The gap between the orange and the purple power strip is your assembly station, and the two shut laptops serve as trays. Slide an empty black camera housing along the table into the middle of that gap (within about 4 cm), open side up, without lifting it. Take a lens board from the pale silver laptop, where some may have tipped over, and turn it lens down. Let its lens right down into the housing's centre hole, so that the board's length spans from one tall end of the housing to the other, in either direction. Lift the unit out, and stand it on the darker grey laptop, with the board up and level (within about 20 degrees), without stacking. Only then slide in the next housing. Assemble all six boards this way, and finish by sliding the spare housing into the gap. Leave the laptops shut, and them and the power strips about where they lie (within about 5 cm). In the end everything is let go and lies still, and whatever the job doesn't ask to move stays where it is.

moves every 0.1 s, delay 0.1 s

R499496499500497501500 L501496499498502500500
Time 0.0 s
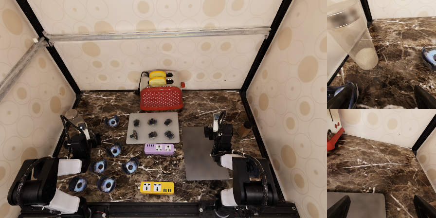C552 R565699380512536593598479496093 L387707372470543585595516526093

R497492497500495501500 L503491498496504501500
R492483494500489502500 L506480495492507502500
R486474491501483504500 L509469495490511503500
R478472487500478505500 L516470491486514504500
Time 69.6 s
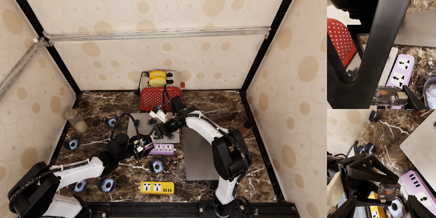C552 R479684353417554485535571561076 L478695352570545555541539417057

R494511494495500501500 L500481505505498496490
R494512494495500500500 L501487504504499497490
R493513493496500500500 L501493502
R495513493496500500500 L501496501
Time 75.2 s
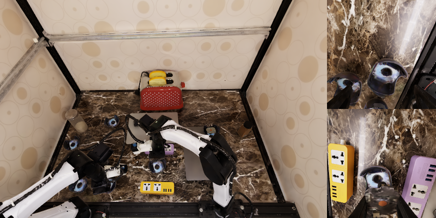C552 R481702333479597487489511599041 L428705309506600505521503402092

R516506495510490489490 L486506488493499507500
R516505496509491490490 L487506489493499507500
R515504495509491490490 L487506489493499507500
R512502496509491491490 L489505490494499506500
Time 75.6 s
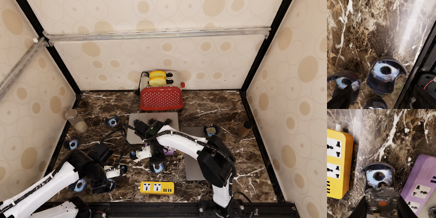C552 R483705330490599493479505598041 L427706309504600503521502402092

R511500496508492493490 L492503493496500504500
R511498499506495495490 L495502495498500502500
R511498500504498496490 L497502497
R509496502503499498490 L499502498
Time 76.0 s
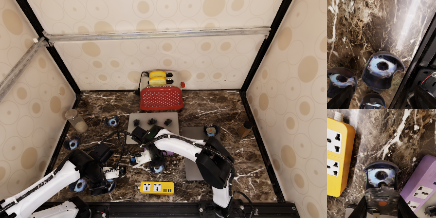C552 R484706329496600498472501596041 L425707307500600499521499402092

R508495501503500498490
R508495500
R508495500
R506496499
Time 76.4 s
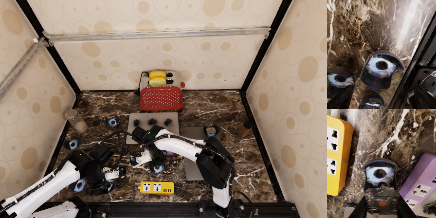C552 R485706329497600500472500596041 L425707306499600499521499402092

R505497499
R503499498
R502501498
hold
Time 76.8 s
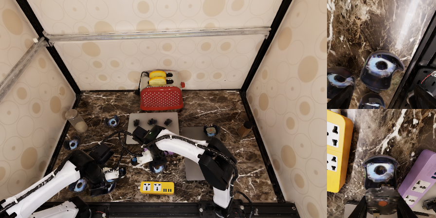C552 R486705329498600501472498596041 L425707306499600499521499402092

hold
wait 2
R497505499499498501490 L495500500
R494510499499497501490 L491500500
R492513498499496501490 L489500500
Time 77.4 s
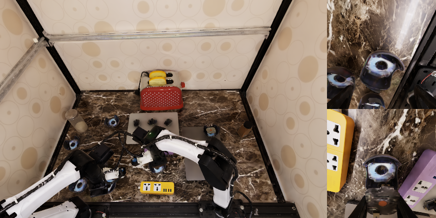C552 R486705329499600501471499596041 L425707306499600499521499402092

R490514499499496501490 L490499500
R491512500499496501490 L493499499
R493514500 L493500498
R495517500 L492500498
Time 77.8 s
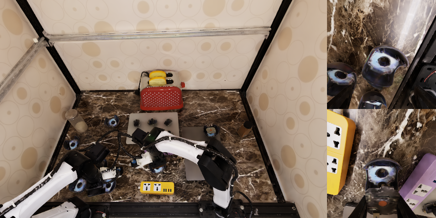C552 R485707328497600501468498595041 L422707307500600500522500402092

R496519500 L490500498
R495517500 L491499498
R495516501 L494499498
R495515501 L497499498
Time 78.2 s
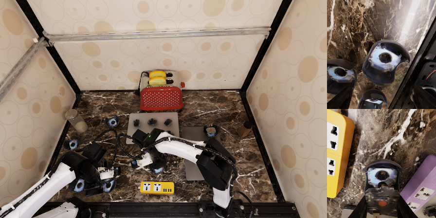C552 R485709328498600501468498595041 L419707307500600500522500402092

R496514500 L498500498
R496513500 L498500498
R496511500 L498500498
R496511500 L499500498
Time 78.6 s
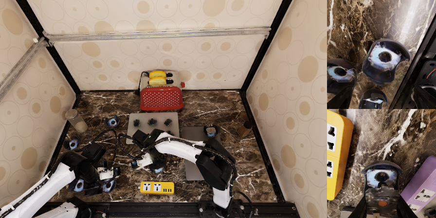C552 R485709328497600502468498595041 L419707307500600500521500402092

R496511500
R496509500
R497504499
R498501499
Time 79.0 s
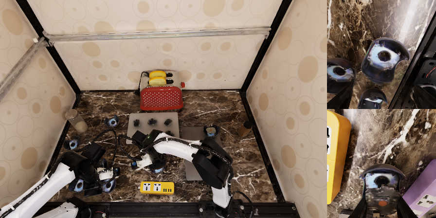C552 R485712329499600500467499594041 L419707306500600499521499402092

R498499500
hold
hold
hold
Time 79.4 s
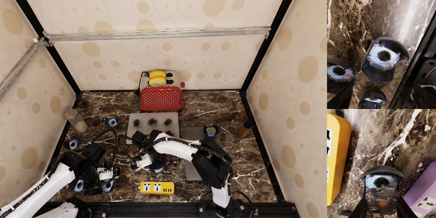C552 R484712328498600500467499594041 L419707306500600499521499402092

R501501500
R501503500
R502505500
R502506500
R502508499
R501509500
R501511500
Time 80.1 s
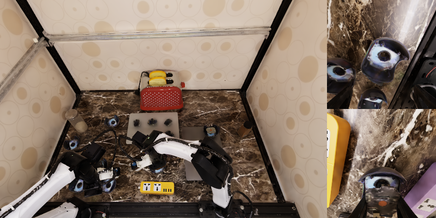C552 R484714328497600500467499594041 L419707306500600499521499402092

R502511500
R502510500
R501508500
R501506500
